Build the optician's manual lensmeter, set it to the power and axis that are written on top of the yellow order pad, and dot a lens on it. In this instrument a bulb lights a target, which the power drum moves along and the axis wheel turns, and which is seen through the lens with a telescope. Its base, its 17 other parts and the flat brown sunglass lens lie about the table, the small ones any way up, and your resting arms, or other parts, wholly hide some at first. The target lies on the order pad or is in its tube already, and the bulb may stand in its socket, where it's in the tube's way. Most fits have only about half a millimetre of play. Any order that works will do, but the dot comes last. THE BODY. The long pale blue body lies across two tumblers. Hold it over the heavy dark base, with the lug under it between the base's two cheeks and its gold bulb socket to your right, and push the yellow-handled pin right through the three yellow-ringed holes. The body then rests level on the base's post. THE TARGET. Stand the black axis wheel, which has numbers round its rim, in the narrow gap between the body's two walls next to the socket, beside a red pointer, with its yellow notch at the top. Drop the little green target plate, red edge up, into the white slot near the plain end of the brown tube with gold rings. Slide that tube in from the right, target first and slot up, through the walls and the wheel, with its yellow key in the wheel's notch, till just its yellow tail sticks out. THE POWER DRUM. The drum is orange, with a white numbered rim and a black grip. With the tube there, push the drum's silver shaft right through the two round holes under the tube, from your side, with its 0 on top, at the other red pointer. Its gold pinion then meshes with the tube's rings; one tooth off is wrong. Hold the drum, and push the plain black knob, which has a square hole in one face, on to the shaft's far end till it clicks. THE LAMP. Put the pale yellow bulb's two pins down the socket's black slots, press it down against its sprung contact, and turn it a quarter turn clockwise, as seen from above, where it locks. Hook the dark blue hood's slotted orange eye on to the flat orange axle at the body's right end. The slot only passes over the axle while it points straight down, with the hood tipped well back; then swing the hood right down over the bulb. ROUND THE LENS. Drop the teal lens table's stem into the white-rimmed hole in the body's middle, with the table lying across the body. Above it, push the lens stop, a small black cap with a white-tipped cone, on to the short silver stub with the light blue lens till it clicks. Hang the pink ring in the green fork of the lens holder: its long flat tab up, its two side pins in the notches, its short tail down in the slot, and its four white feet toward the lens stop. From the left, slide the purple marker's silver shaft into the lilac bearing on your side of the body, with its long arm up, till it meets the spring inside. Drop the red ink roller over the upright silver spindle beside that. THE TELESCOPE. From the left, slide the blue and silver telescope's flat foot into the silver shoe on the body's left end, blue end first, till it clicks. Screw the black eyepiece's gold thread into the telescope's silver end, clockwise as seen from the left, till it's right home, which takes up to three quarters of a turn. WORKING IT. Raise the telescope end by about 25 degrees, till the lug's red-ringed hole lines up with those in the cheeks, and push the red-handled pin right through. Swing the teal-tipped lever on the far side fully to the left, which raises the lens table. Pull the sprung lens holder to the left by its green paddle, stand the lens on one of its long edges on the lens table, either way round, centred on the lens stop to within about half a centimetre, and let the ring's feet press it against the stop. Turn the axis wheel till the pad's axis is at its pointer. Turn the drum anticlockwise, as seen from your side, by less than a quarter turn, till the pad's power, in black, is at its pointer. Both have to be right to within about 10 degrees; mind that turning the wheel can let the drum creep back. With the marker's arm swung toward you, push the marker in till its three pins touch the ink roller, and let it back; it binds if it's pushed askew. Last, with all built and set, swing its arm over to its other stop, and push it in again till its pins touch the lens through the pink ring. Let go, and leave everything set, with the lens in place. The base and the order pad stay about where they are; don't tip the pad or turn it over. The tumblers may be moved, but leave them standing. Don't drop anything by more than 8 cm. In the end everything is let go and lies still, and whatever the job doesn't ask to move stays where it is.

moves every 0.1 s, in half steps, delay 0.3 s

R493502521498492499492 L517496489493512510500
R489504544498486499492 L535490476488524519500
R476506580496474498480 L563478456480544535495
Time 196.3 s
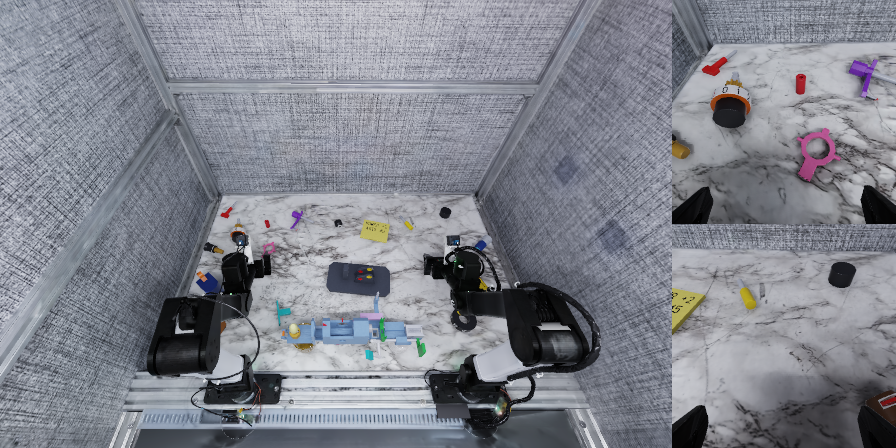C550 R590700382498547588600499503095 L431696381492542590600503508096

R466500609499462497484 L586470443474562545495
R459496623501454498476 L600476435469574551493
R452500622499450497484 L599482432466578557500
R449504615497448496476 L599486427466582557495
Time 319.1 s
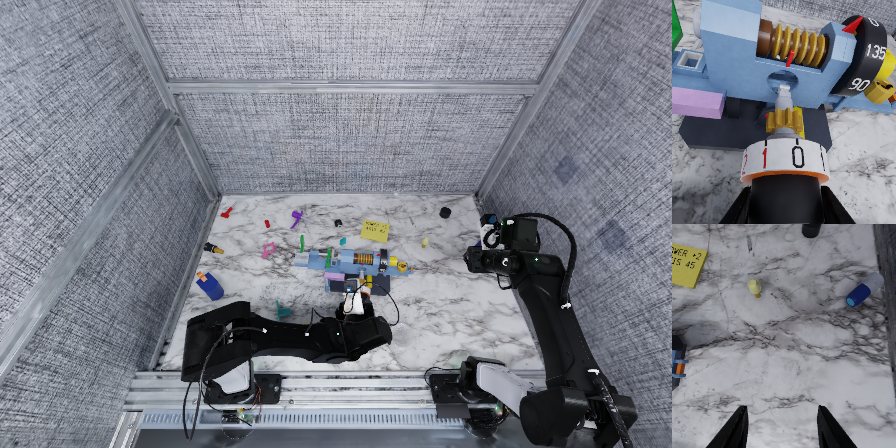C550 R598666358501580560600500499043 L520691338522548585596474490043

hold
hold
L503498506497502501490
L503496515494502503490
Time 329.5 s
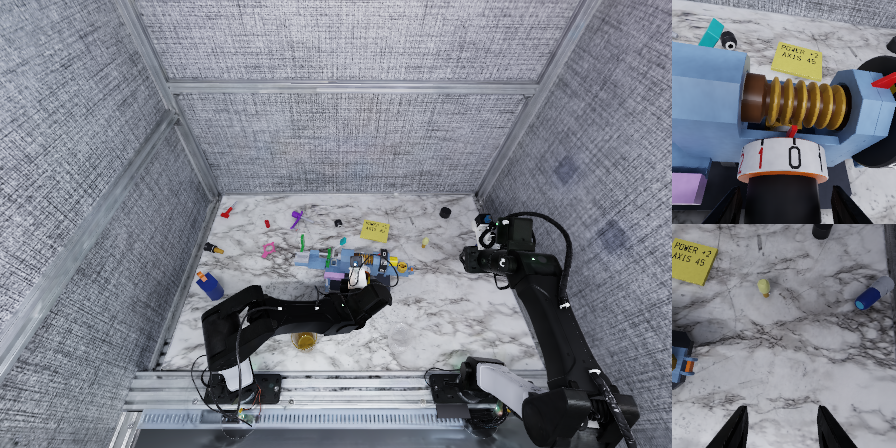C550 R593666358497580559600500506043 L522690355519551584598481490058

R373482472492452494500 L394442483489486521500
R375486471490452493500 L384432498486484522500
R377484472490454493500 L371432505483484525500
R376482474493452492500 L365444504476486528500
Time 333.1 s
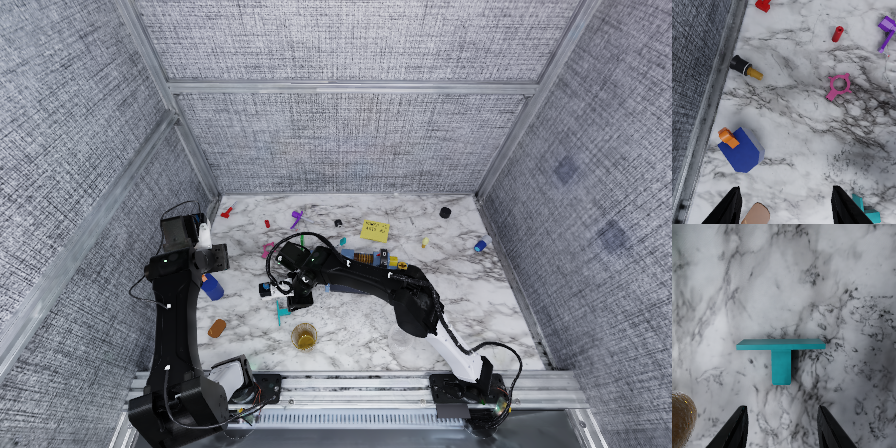C550 R466703339457590491478499597043 L419663356488581558598500520058

hold
hold
hold
R491520500
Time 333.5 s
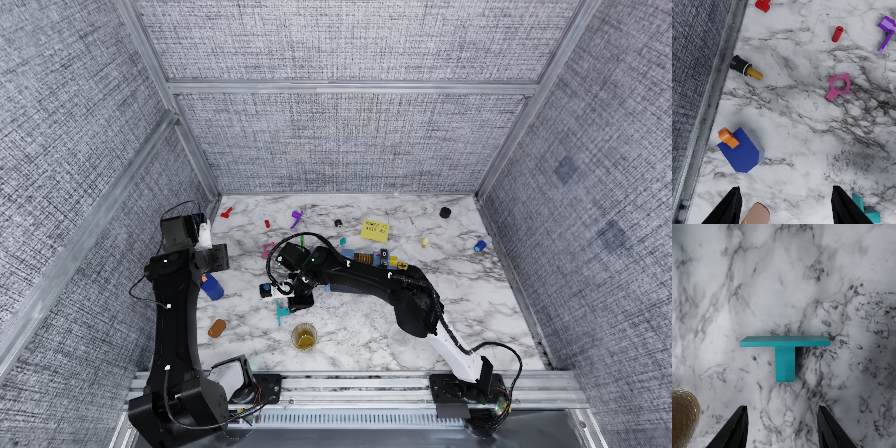C550 R467703339458590490478500597043 L419663356488581558598500520058

R485536499
R482540500503500499500
R481552501501500498495
R485562503502500496495
R485564508
R485556508
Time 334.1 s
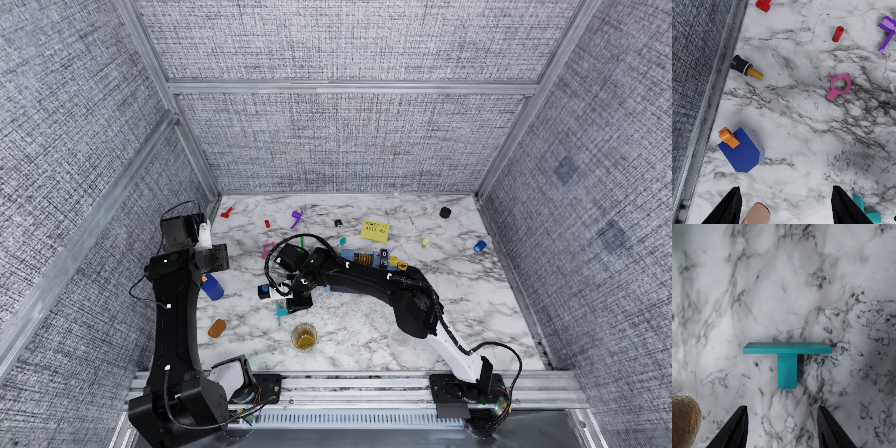C550 R465703338457590490476499597043 L418663356488581558598500520058

R489546508
R489544508
R491546509
R494552508
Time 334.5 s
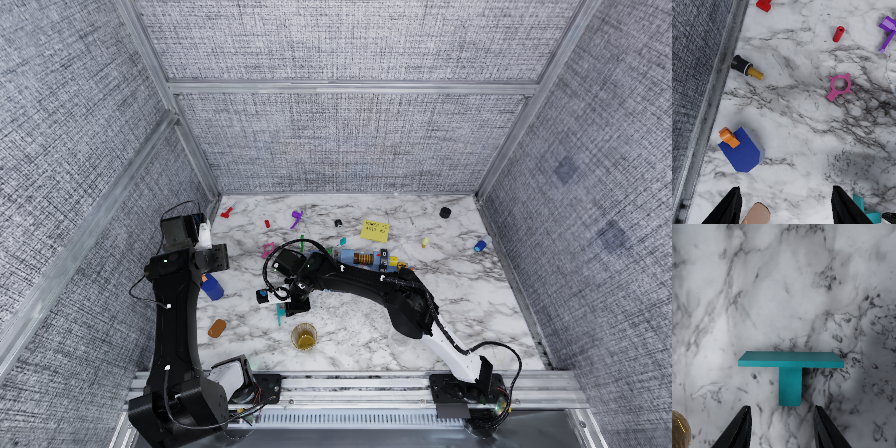C550 R463708337458590490475500597039 L418663356488581558598500521058

R494554508
R494548508
R496544507500504496500
R498540508500504496500
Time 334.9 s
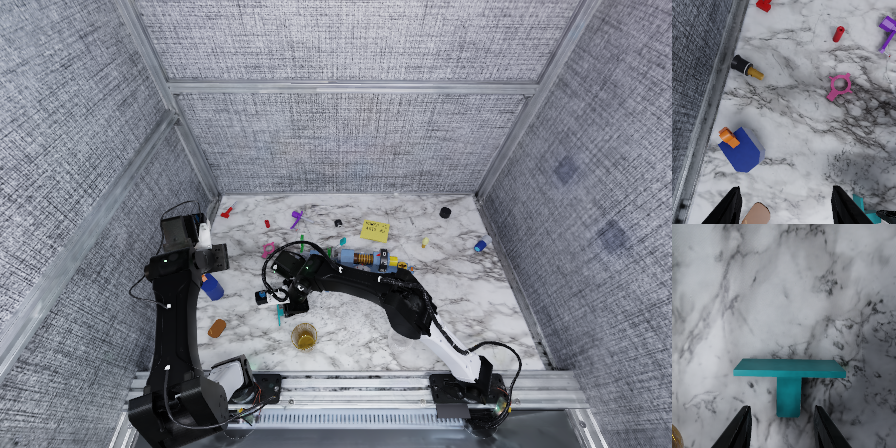C550 R462710337457590490475499597039 L418663356488581558598500521058

R500536509
R498532508
R498532508
R501530507
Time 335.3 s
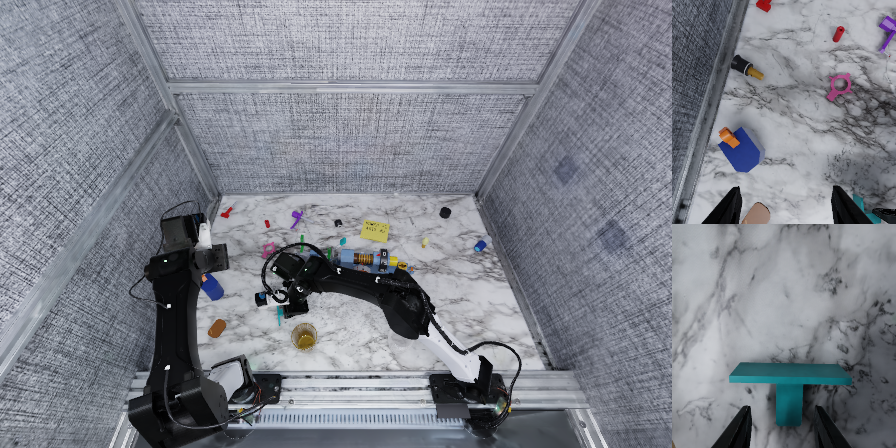C550 R462712337458590490475499597039 L418663356488581558598500521058

R501520507
R502508505
R503502504
hold
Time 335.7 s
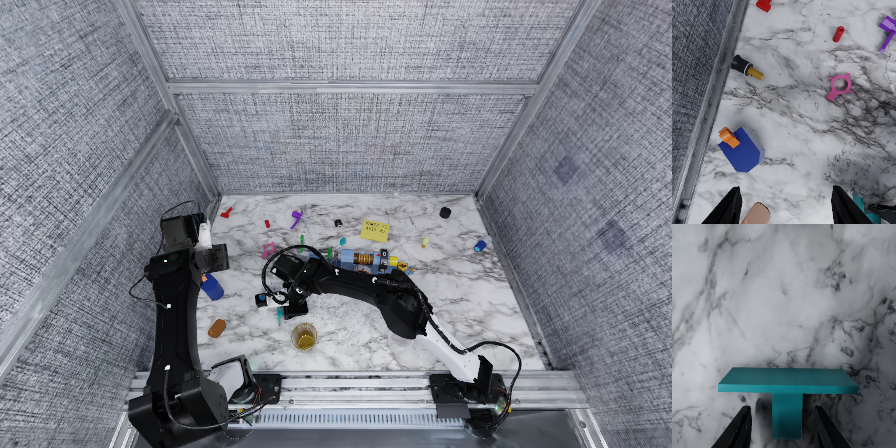C550 R461715337458590490475500597039 L418663356488581558598500521058

hold
hold
hold
hold
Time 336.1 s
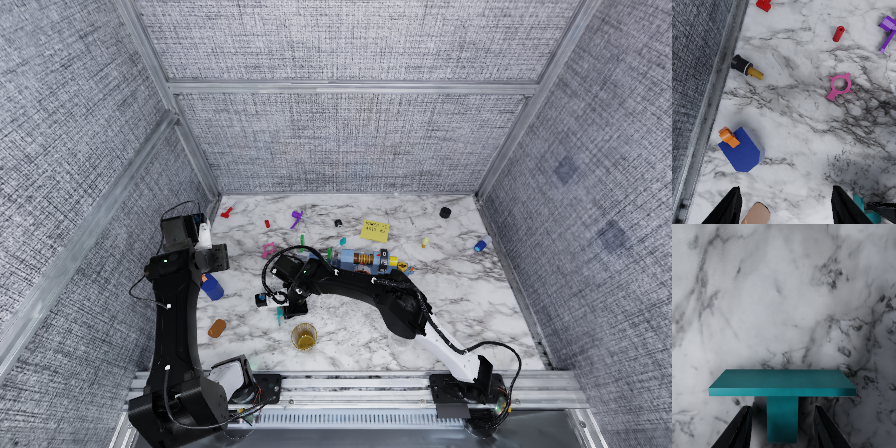C550 R461716338458590491476499597039 L418663356488581558598500521058

hold
hold
hold
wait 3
R500498500500500500468
